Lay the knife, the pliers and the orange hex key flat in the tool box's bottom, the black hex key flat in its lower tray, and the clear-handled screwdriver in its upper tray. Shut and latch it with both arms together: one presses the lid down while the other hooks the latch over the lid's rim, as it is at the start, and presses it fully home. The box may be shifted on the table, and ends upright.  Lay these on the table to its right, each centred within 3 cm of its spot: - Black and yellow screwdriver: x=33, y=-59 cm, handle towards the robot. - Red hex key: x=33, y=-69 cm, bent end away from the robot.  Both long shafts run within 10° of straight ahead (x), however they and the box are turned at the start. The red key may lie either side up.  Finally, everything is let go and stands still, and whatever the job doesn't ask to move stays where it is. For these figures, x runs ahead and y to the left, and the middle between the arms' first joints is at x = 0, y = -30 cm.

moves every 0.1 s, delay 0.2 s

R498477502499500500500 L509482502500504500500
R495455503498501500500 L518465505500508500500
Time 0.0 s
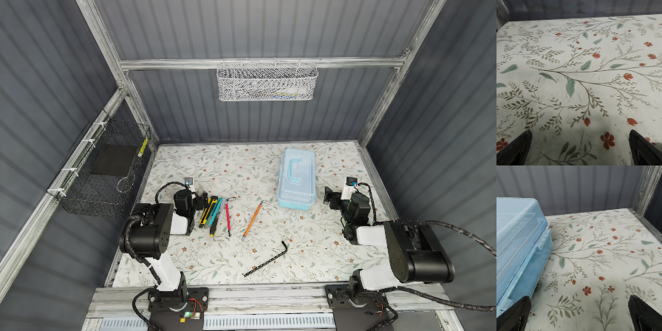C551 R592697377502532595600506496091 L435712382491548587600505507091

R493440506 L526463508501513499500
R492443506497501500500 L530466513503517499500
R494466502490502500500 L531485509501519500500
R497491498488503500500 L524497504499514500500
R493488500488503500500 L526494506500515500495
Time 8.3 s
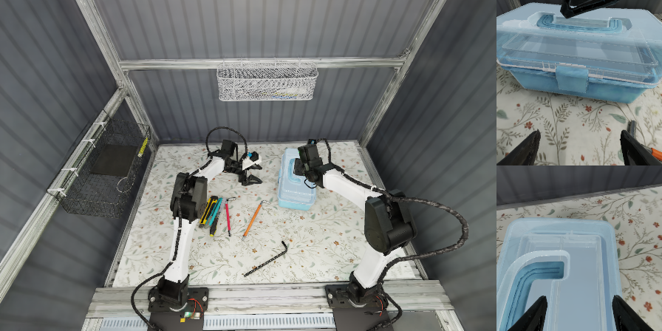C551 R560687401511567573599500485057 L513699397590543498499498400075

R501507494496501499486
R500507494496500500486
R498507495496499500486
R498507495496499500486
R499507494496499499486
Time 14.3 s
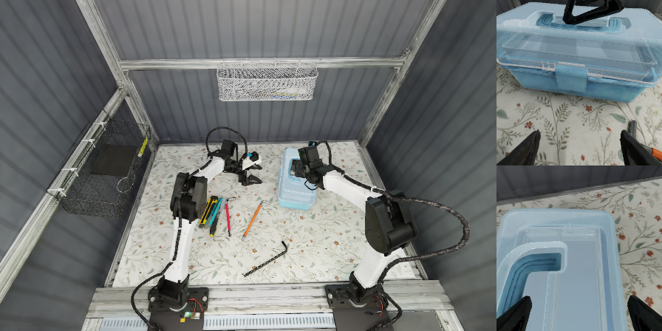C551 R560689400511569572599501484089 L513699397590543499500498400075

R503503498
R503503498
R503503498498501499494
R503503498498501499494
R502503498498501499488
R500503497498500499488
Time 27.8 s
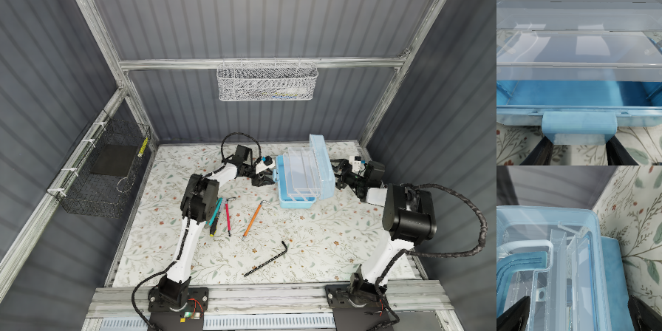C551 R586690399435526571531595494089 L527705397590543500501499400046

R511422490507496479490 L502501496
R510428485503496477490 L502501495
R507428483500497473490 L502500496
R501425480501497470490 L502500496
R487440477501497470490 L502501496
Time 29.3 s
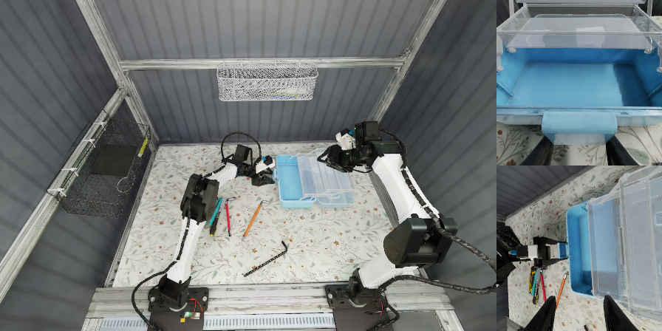C551 R567660383457577548585552493039 L527705397590543500501499400046

R483468503511506487495 L500502497
R483476504509507486495 L500502498
R478481504509507484500 L500502497
R475492504508505484495 L500502498
R484502505508506483495 L500502498
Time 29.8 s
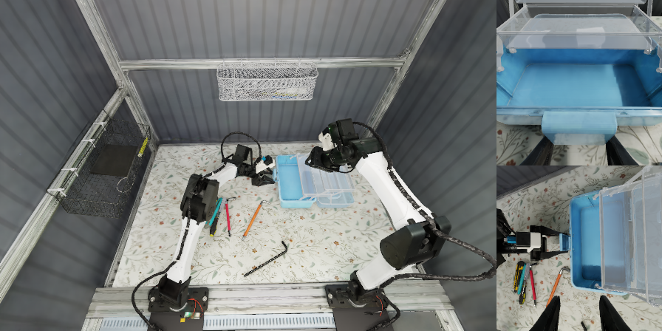C551 R553658379468583546593537499035 L527705397590543500501499400046

R491506508509507484500 L500502498
R495512509509506484500 L500502498
R497517510509506486500 L500502498
R498519514511506487500 L500502498
R499506517513506492500 L500502498
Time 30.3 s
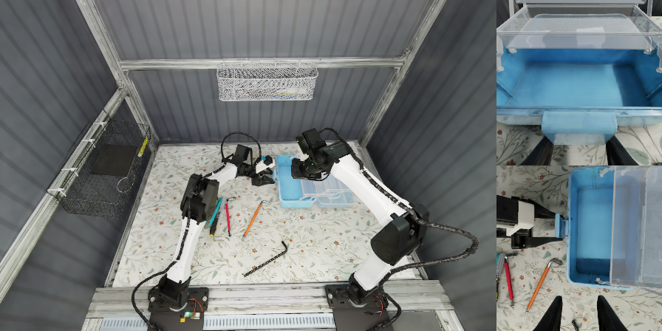C551 R543672373487591539599513503030 L527705397590543500501499400046

R497501520514505494500 L500502498
R497496521514505496500 L500502498
R496498520514505496500 L500502498
R496498518513505497500 L500502498
R497494518513505498500 L499502498
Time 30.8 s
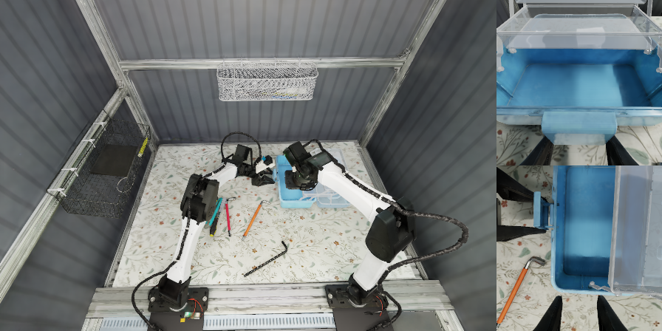C551 R543683372497592538600501504030 L527705397590543500501499400046

R498490520513505500500 L499502498
R498487520513505502500 L499502499
R498487519513505502500 L500502498
R498487519513505502500 L500502499
R498487519513505502500 L500502499
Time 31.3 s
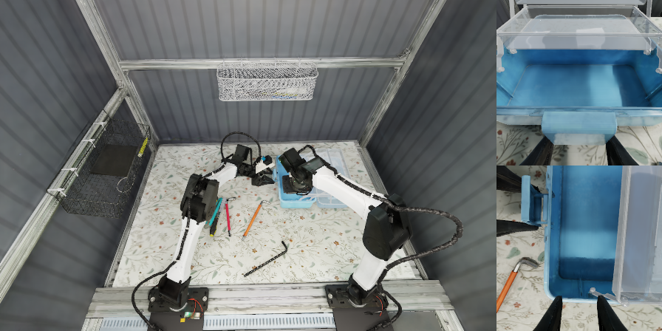C551 R542689372501592538600497505030 L527705397590543500501499400046

R498487519513505502500 L499502499
R498485519513505502500 L499502499
R497482519512505502500 L500502499
R497479519512505502500 L500502500
R497478519512505502500 L499502500
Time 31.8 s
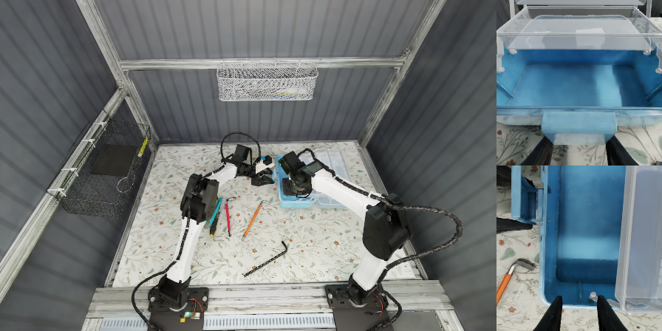C551 R543693372501592539600496505030 L527705397590543500500499400046

R497477519513505503500 L500502500
R497477519513505503500 L500502500
R497478517511504503500 L499502500
R498480512509503502500 L500502500
R498483508507502502500
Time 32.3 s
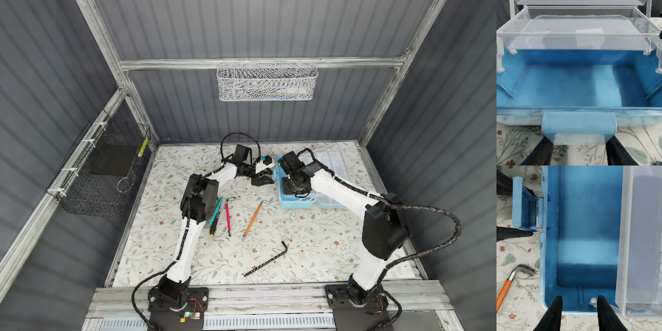C551 R542692375502590543600496502030 L527705397590543500500499400046

R499487505505501502500
R500490502
R500494500
R500497500
hold
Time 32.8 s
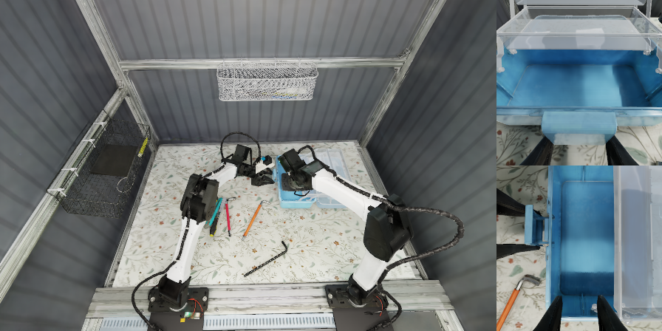C551 R542688377502587549600498500030 L527705397590543500500499400046

hold
hold
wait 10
R498494492498493499500 L499501500499499501529
R494487484498487498500 L500501500499499501529
R491491477497481497500 L487493502503499500517
